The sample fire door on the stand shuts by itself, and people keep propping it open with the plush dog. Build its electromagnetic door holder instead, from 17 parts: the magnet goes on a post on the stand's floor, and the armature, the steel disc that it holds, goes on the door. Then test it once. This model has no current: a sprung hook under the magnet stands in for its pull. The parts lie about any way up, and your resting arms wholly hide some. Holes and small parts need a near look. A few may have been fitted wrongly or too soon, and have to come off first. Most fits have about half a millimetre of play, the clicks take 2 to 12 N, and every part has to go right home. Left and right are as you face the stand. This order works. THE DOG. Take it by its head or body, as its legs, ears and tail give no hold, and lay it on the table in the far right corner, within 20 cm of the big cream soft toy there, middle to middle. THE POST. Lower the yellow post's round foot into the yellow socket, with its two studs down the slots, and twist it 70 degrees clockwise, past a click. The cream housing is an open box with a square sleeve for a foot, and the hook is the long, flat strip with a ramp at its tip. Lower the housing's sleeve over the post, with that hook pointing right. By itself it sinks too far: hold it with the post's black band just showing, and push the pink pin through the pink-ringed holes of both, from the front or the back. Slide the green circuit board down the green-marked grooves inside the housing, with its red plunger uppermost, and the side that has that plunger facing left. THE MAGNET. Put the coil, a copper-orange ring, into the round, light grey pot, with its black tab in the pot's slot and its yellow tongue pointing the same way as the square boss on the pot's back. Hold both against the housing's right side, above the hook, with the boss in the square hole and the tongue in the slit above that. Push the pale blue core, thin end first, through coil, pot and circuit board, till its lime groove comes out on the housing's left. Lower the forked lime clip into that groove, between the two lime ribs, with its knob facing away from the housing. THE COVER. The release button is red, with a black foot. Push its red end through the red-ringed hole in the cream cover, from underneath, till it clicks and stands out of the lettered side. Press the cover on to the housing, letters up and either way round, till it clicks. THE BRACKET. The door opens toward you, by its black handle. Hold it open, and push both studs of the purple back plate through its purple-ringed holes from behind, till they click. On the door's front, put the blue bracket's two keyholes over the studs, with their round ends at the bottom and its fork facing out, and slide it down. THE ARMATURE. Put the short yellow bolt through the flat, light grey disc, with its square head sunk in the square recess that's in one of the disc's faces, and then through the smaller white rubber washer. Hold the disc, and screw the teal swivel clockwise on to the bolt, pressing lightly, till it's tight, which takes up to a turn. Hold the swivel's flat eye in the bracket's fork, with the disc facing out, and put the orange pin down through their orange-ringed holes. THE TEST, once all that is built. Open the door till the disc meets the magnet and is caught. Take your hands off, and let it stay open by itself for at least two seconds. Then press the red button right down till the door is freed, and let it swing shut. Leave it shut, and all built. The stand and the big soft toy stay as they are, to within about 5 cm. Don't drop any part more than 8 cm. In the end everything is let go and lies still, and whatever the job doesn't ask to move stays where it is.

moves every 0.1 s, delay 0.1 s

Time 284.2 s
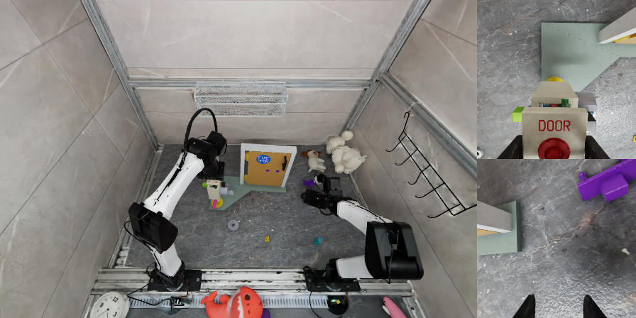C550 R583710368478578558593535488042 L474668368502596528600500491050

R524490529531492482500
R523490529531492482500
R522492528530492482500
R521491527530491482500
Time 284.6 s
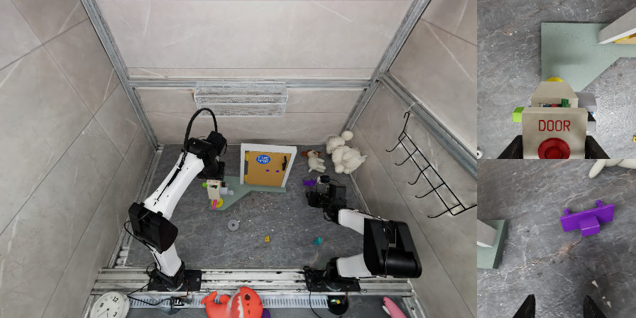C550 R591711372485566574598521501042 L474668368502596528600500491050

R517489527530490484500
R514487526530489485500
R508489526524491489500
R504489525518494492500
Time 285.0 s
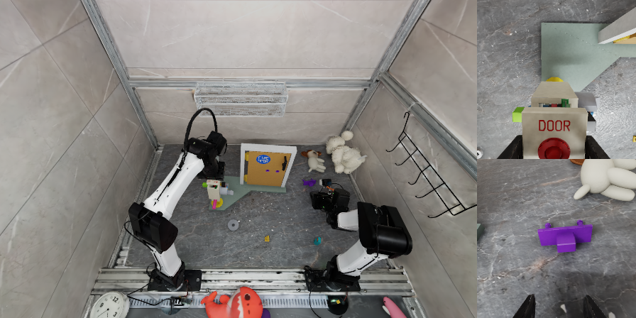C550 R598716377488553584599507510042 L474668368502596528600500491050

R501489523514496495500
R501490521511498497500
R501490519508498498500
R500492517506499499500
